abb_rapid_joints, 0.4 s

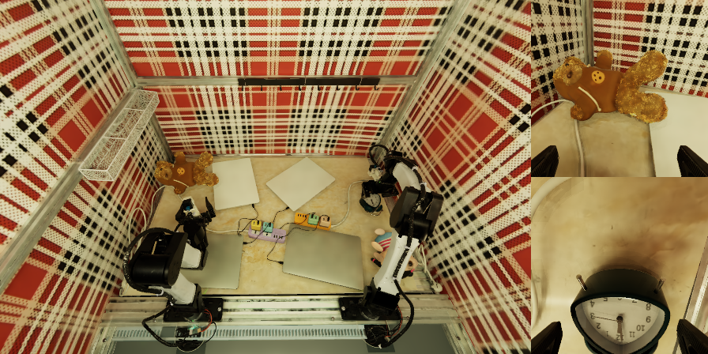R joints -19 126 107 -65 -3 -22, 438 -443 70, 13 1 -99, 6 -100 0, 93. L joints -3 91 10 79 -22 -5, 356 344 138, 95 30 -5, 30 -95 7, 93. Camera -123 57 890, 63 0 -77, -1 -100 0
T_ROB_R: MoveAbsJ [-18.6,125.9,107.4,-64.5,-2.8,-22.0], vmax, fine, tool0;
T_ROB_R: g_MoveTo 93.2;
T_ROB_L: MoveAbsJ [-3.4,91.2,9.9,78.9,-22.1,-4.7], vmax, fine, tool0;
T_ROB_L: g_MoveTo 93.2;

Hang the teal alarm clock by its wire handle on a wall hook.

T_ROB_R: MoveAbsJ [-18.4,125.8,104.1,-60.9,-2.7,-21.8], vmax, fine, tool0;
